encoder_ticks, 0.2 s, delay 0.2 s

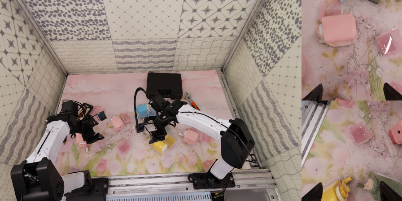R joints 44 95 72 -50 -31 -62, 199 3 140, -18 54 -82, 94 33 1, 80. L joints 6 74 50 -55 26 68, 242 256 118, 20 -44 -87, -90 -44 2, 84. Camera -100 9 906, 55 -3 -84, -5 -100 0
2543,3130,2866,1480,1700,1343,80,2120,2894,2615,1417,2346,2819,84

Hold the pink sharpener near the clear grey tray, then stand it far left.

2596,3281,3045,1414,1610,1232,80,2120,2894,2615,1417,2346,2819,84
